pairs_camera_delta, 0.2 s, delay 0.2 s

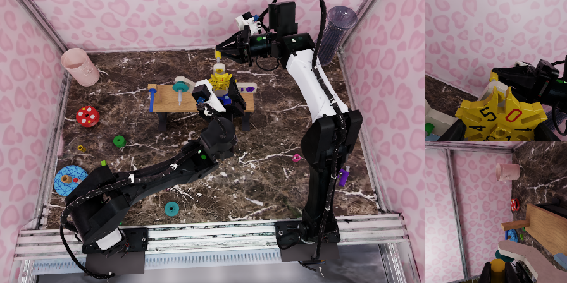R 23 -265 734, -96 1 28, 27 35 90, 14. L 23 -150 683, -1 -94 34, 87 -17 -47, 65. Camera 879, 0 -34 -94

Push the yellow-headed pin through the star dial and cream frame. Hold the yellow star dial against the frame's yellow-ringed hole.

R: position x=+1 y=-1 z=-12 rotation rx=+1.3 ry=-0.7 rz=+0.3 grip=-14 | L: position x=+0 y=+0 z=+0 grip=-13
